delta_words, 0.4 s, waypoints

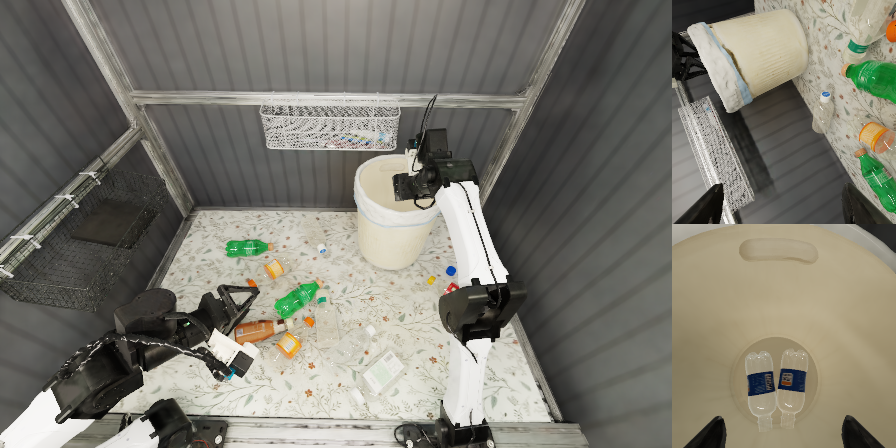R 199 499 588, -3 73 68, 99 -4 9, 62. L -188 527 269, 62 41 67, -48 87 -9, 66. Camera 809, -1 74 68, 100 1 0

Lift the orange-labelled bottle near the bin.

R left 73 up 35 near 61 tipaway 3 ccw 1 tipleft 6 open 13 L right 0 tipaway 0 close 1
